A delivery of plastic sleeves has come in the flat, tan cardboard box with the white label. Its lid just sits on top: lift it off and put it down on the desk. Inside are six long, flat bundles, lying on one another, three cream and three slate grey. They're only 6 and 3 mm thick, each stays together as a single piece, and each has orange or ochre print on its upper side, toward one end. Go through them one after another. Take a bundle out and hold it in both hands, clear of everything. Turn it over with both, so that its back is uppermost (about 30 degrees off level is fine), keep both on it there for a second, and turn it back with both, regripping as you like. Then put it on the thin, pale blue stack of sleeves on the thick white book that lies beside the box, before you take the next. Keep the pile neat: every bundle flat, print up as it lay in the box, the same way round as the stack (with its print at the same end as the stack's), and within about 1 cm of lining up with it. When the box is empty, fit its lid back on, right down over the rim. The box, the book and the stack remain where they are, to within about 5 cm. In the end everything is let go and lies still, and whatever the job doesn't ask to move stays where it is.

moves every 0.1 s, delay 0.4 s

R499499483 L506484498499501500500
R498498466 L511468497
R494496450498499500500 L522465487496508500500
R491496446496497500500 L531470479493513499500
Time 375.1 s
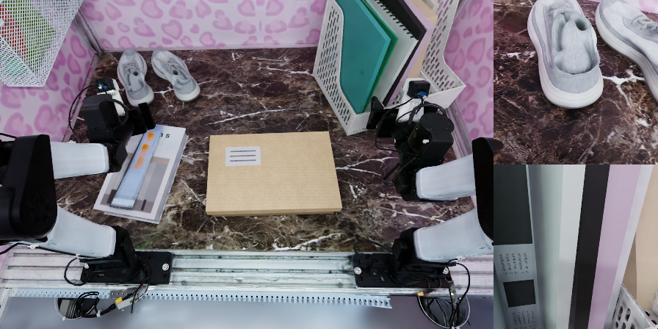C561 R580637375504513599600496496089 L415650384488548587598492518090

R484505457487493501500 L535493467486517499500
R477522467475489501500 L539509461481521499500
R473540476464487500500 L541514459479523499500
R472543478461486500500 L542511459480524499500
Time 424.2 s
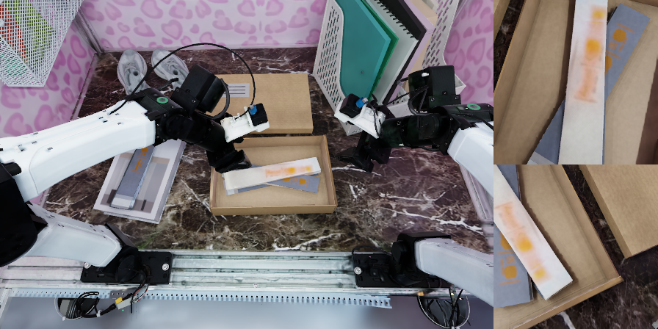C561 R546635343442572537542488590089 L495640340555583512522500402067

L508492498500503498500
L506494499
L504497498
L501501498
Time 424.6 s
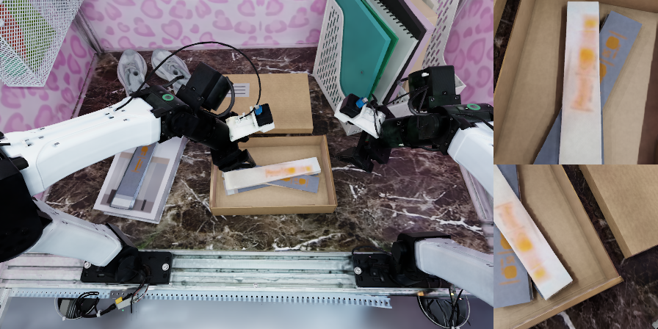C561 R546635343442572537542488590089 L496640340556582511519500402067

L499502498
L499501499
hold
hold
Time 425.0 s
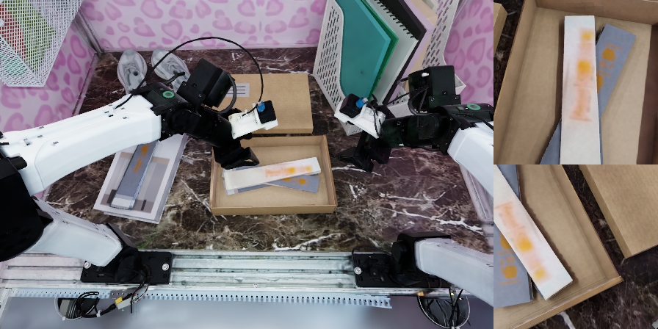C561 R546635343442572537542488590089 L498638340558581510517501401067

hold
hold
hold
L504514501502500496500
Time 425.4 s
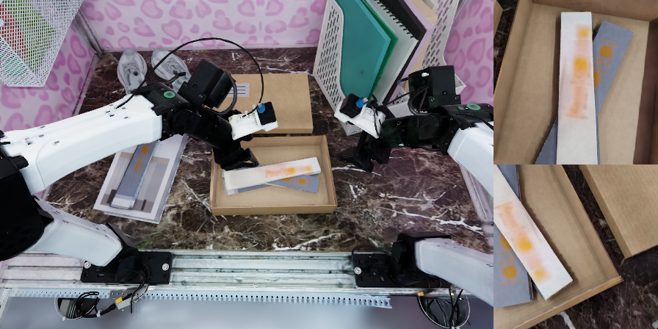C561 R546635343442572537542488590089 L498638339557581510517500401067

L509529502505500493500
L512542503507500491500
L512533504507499491500
L516528509507499490500
L517525511507498490500
L515529509505499492500
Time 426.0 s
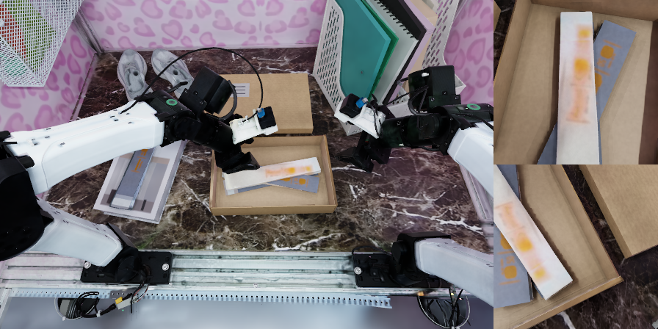C561 R546635343442572537542488590089 L498644339559580510516501401067

L510524506504499493500
L508518506502498496500
L505514504501498497500
L503515503499499500500
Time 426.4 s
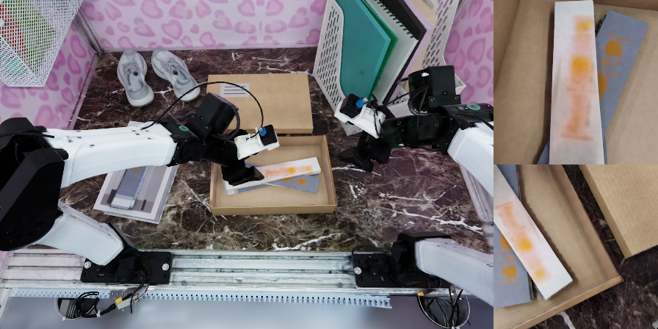C561 R546635343442572537542488590089 L501658339563576513516504401067

L501516501497499501500
L500515500497499501500
L500510500
L501507502499499500500
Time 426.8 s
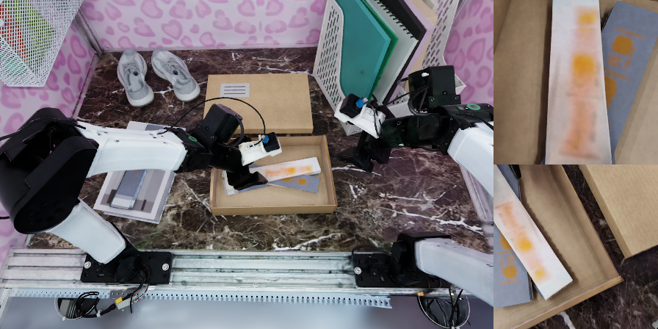C561 R546635343442572537542488590089 L503663340564575514516504401067

L501507502
L501509501498498501500
L501507502
L501503502
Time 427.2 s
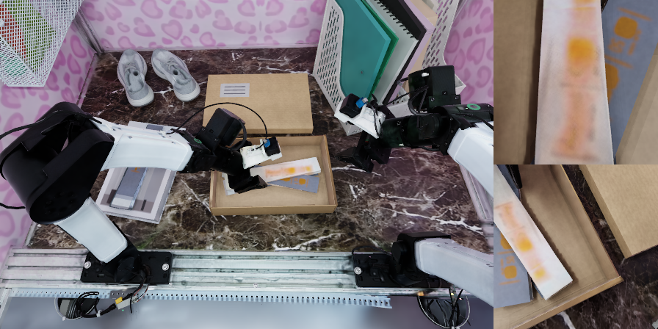C561 R546635343442572537542488590089 L503667340562577511516502401067

L501501502
L501501502
L501501502
L501501502
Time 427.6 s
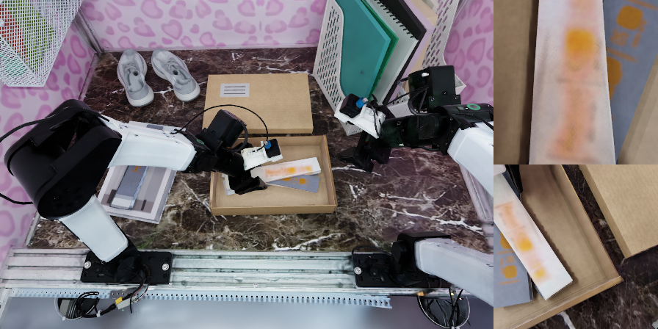C561 R546635343442572537542488590089 L503669340561578510516500401067

L500502501
hold
hold
hold
L498502500
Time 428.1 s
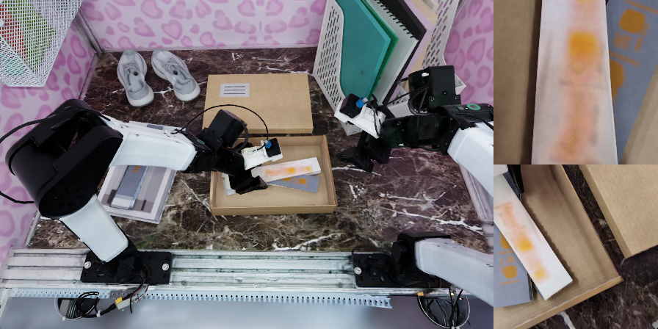C561 R546635343442572537542488590089 L503669340562578510517500401067

L498502499
L498502499
L498502499500500501495
L498502499500500501495
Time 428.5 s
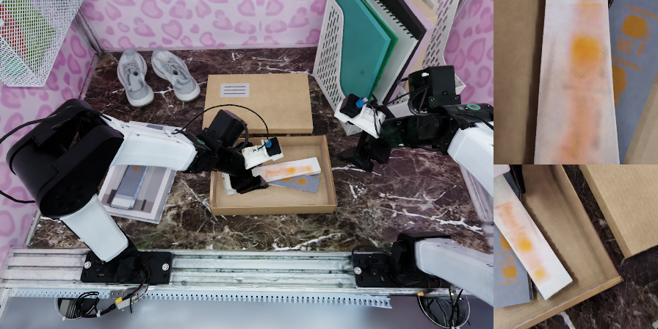C561 R546635343442572537542488590089 L504669340562578511517500402067

L498502499500500501492
L498502499500500501492
L499501499499501501492
L499501498499501500492
L499501498499501500492
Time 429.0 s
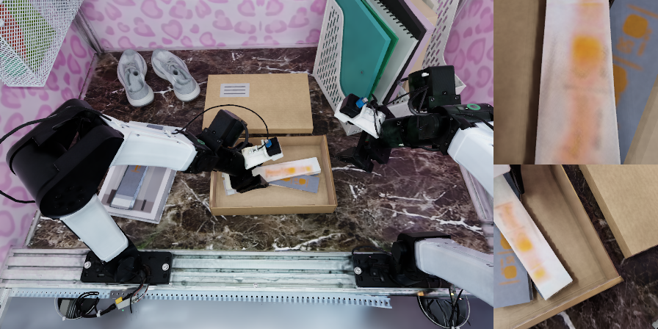C561 R546635343442572537542488590089 L504669341562578511518500402062

L499501498499501500492
L499501498499501500492
L498502499499500501492
L498502499499500501492
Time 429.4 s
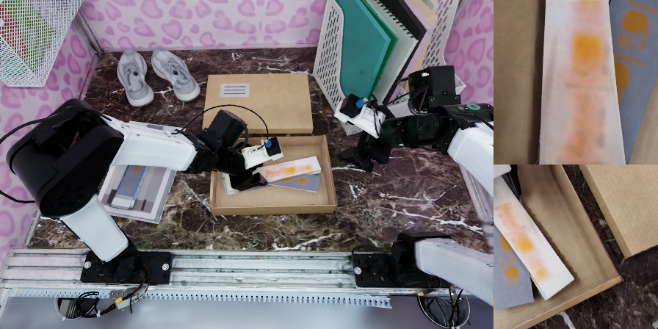C561 R546635343442572537542488590089 L503669341562578512518501402049

L498502499499500501495
L499501499500500501495
L499496499501500500506
L499490499502500498500
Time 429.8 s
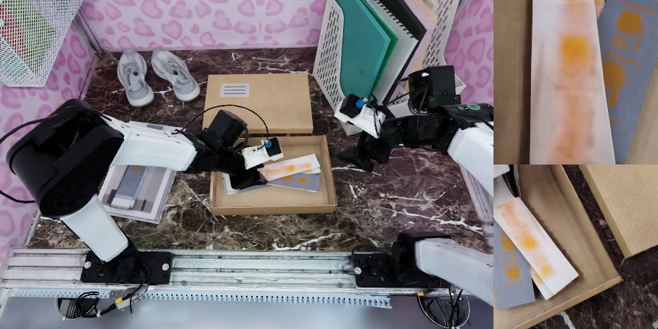C561 R546635343442572537542488590089 L504669340562577511517500401043

L497473500506499495500
L497457500510499491500
L494442504511501490500
L492435509512503490500
L481443511505509496500
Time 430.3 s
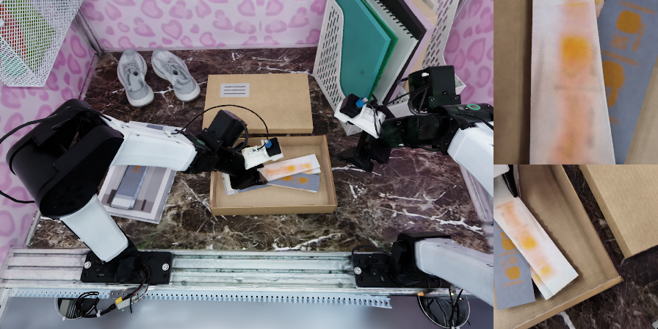C561 R546635343442572537542488590089 L503669340562578511517500401043

L472451510499514501500
R484505498497494499500 L467456508495519505500
R468510497494488498500 L463461499492522507500
R456513497492483498500 L475475489492519505500
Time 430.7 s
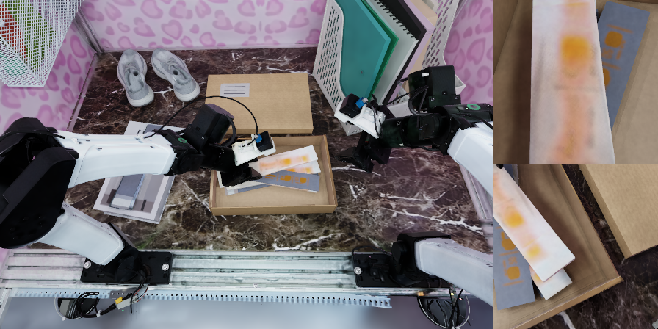C561 R546635343442572537542488590089 L499657340566573515516506402043

R453511501492483498500 L487489483493514503500
R455507503494484499500 L497496481494509500500
R455506503494484499500 L502494489497506498500
R463503503496488500500 L505491496500503496500
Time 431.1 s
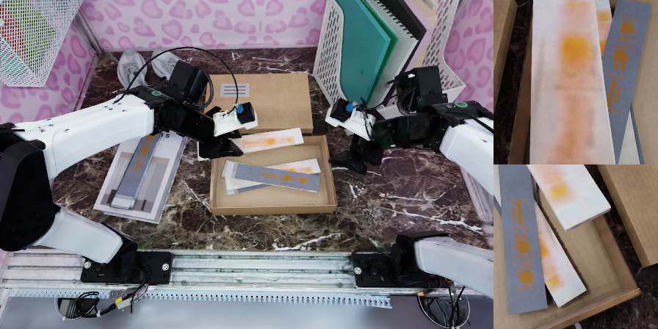C561 R540638341440575528533492594089 L488643348563577507505505400043

R470500502498490500500 L506489500501502495500
R476497501499492501500 L506489502502501496500
R476496502499493501500 L505490503502501497500
R483497501499495501500 L504492503502500498500
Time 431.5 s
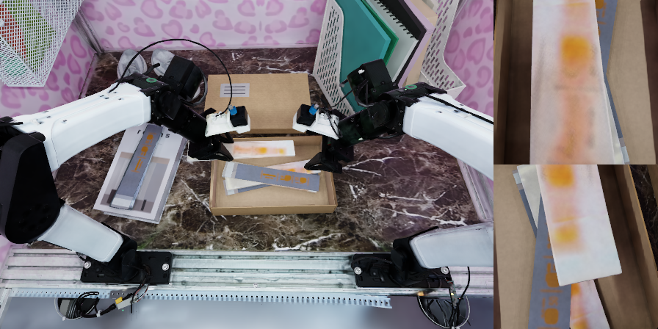C561 R526642342438578509514500599089 L484644343559581497497498400043

R489498500499497501500 L502495501
R495498500 L501498500
R496498500
R496498500
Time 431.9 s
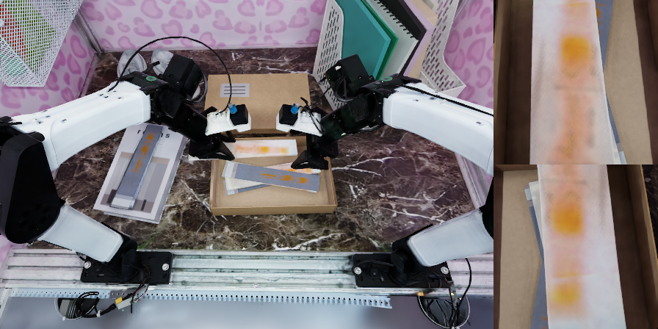C561 R518642342438578502505501600089 L486642343562579496495499400043

R496498500
R496498500
R497498500
R498499499
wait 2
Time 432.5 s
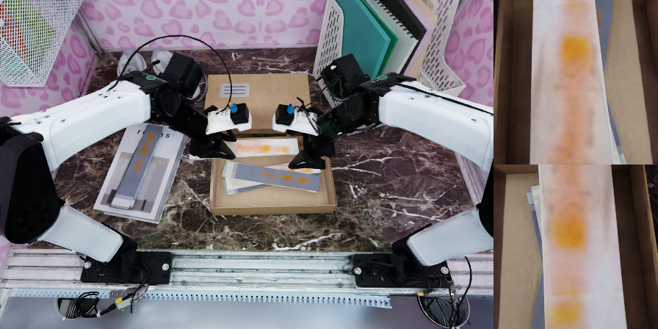C561 R518642342438578502504501600089 L486642343562578496495499400043

hold
hold
R500501502499500499472 L499501500500500500490
R500502504499501499472
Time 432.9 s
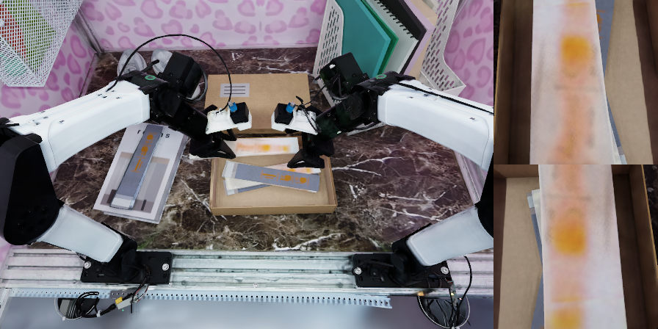C561 R517642342437578501504501600089 L486641343562578497495499400043

R500502503499501499460
R501502501499501499464
R502500501500501500476
R502500501500500500490
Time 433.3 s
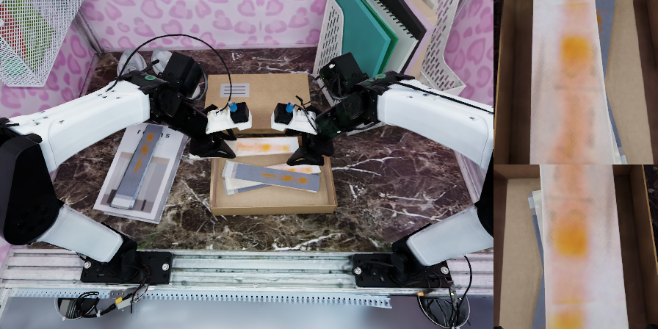C561 R517642343437578501503502600069 L486641343562578497495500400043

R502500501500501500490
R502500501500501500490
L499501499500500500514
L499501499500500500511
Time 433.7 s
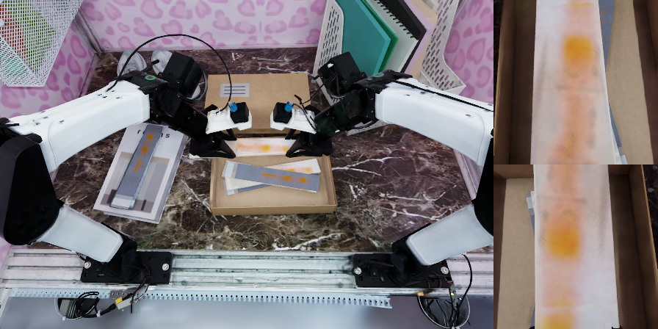C561 R516642343437578500503502600036 L486641343562578497496499400042

L499502499500501500508
L500502499
hold
L500502499
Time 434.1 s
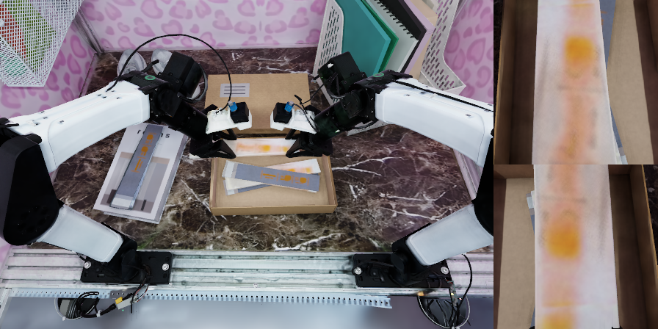C561 R517642343437578500503502600036 L486641344563578497496500400049

L500504499498500501500
L500506499
L500506499
L500506500
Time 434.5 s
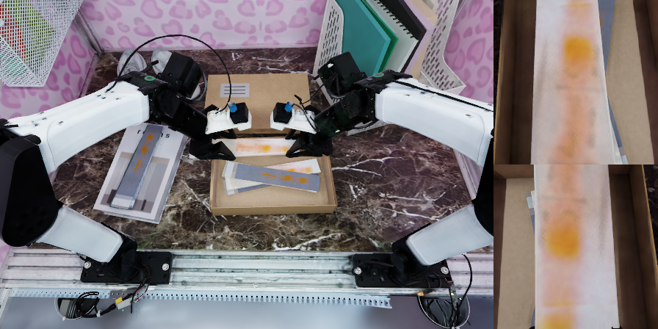C561 R517642343437578500503502600036 L486641343563578497495500400053

L500505500
L500505500
L500505500
L500505500
L500505500
L500504500
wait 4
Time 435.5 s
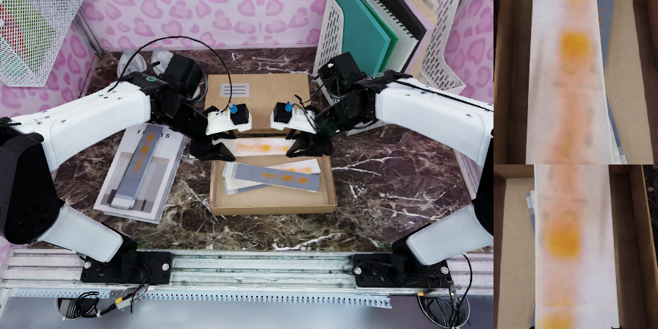C561 R517642343437578500504503600036 L486642343562578496495499400053

L500500500499500500472
L500500500499500500472
L500499500499500500483
L500499499499500500483
L500499499499500500483
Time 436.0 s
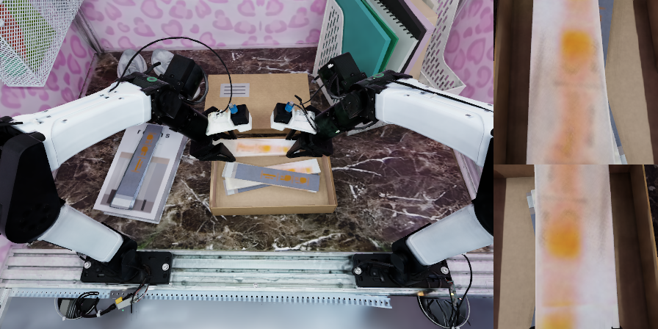C561 R517642343437578500504503600036 L486643343562578496495499400043

R499495503504500500490 L500495501503500500490
R499491504507500500490 L500491503506500500490
R499482509514500500490 L500482508513500500490
R499473514521499500490 L498473512520499501490
R498461520531499500490 L497461518530498501490
R497453526538499500490 L496453522538498502490
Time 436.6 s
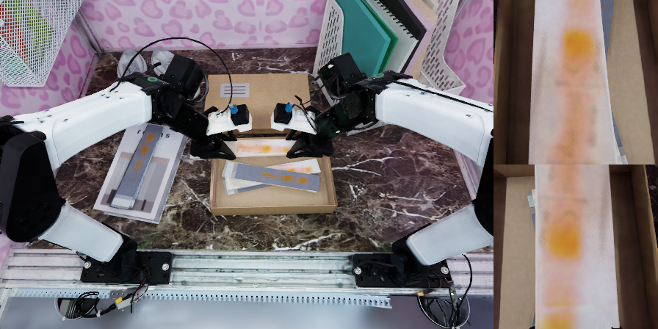C561 R517642343438578501504502600036 L486643344563578497494500400042

R498448530543499500490 L496450526542498502490
R498447532545500500490 L496450528544498502490
R498447534545500499490 L496450530545498502490
R498446534546501499490 L496448531546497502490
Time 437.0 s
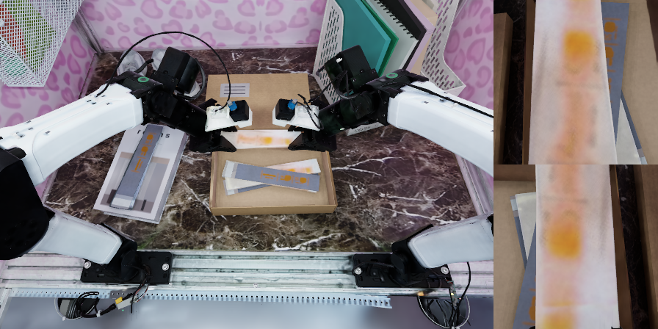C561 R517633345438576519504479598036 L487633346564576513494522403042

R497442535547501499490 L496445532548497502490
R498440534548501499490 L496442532549497502490
R498437534549501499490 L496439532549497502490
R497434533550501500490 L496437531550497502490
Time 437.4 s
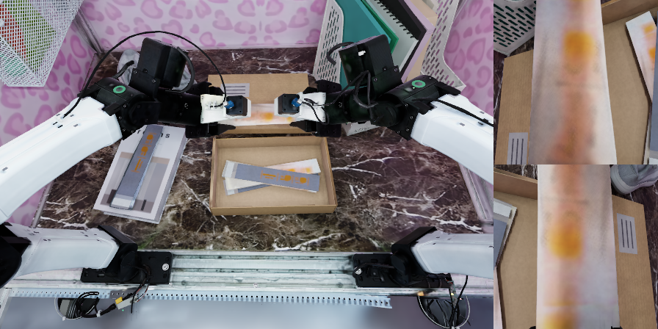C561 R518619352438563547503442582036 L487620353565563542495558419042

R497433531551501500490 L496435529551497502490
R497430530551501500490 L496433528551497501490
R497427528552501500490 L496430527552497501490
R497427527552501500490 L496429526552497501490
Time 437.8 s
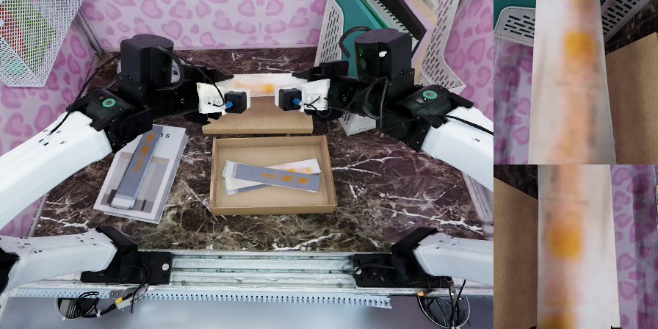C561 R518606359439540568502414552036 L488607361566540563496586449042

R496430525552501500490 L497432524551498501490
R497431523551501500490 L497433522551498501490
R497430519552501500490 L498432518551498500490
R497427516553500501490 L498429515552498500490
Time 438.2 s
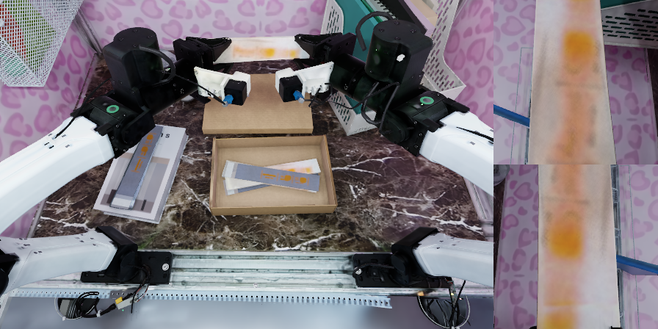C561 R518590368439508579500400510036 L488591369566508575497600491042

R497421513554500501490 L497423512554498500490
R497419509555500501490 L497420509555498500490
R497421506555500501490 L497422506555498500490
R497426504554500501490 L497426504554498500490
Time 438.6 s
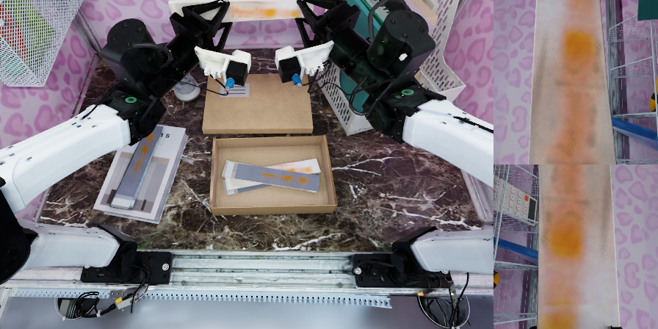C561 R519577378439477576499405470036 L488578380566477572499595531042

R497437500548500501490 L497437500547498500490
R497449497541500501490 L498448497540499500490
R497463493531500501490 L498462494530499500490
R497474494523500501490 L498473494522499500490
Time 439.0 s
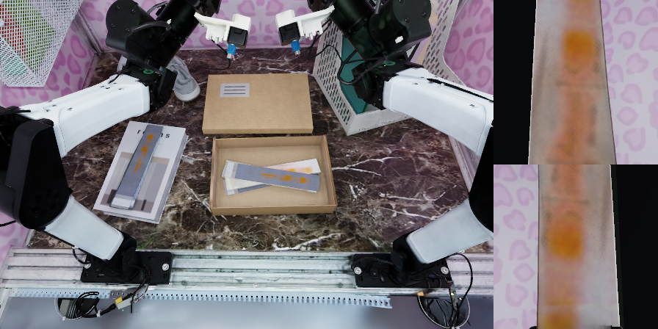C561 R519557388438446557497429430036 L488558389565445553500570572042

R497487495514499501490 L499486494513499500490
R497494498508499501490 L499493497507499500490
R497499501503500501490 L499497499503499500490
R497500503 L498498501
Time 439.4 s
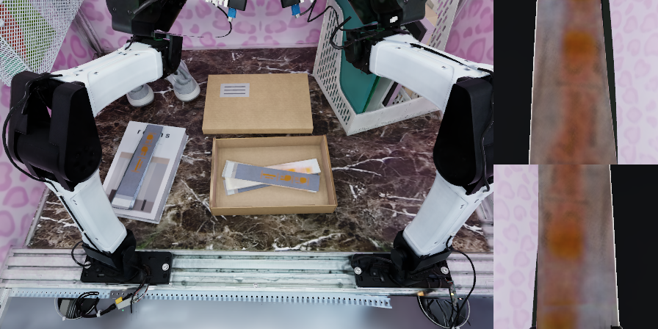C561 R519544389437431535497457410036 L488545391564430532501542591042

R497500504 L498498502
R497500504 L498498502
R497501504 L499499502
R497502504 L499500502
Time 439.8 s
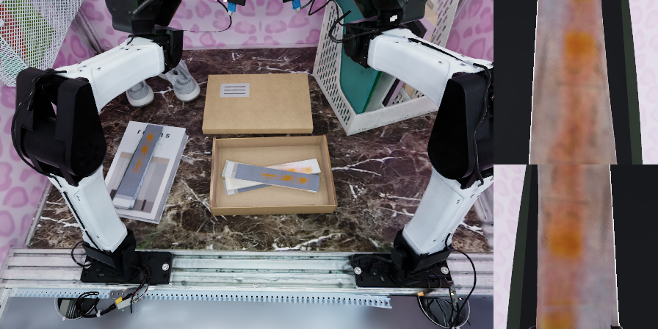C561 R519542388436429531497463407036 L488543389564428527501536593042

R498502503
R498501503
R499500502
R499500502
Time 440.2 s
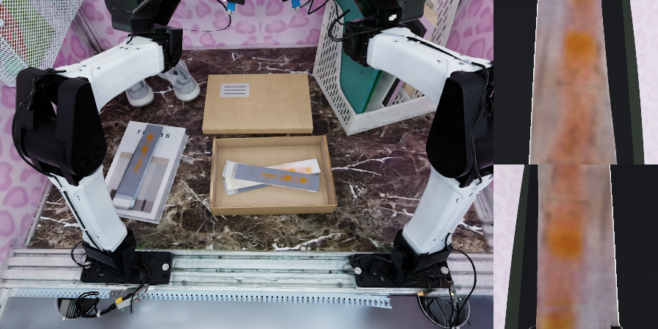C561 R518542388436429530497463407036 L488543390564428527500535594042

hold
hold
hold
hold
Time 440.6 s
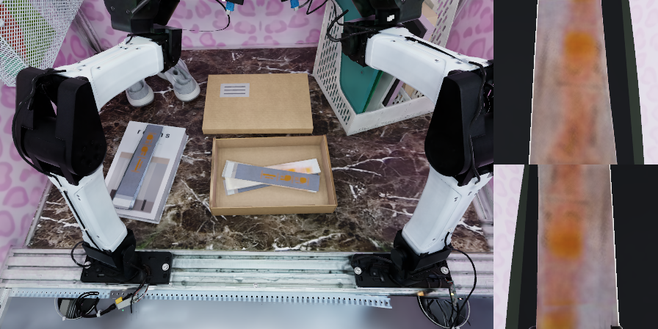C561 R518542388437429530498463407036 L488543390564428527500535594042

hold
hold
hold
hold
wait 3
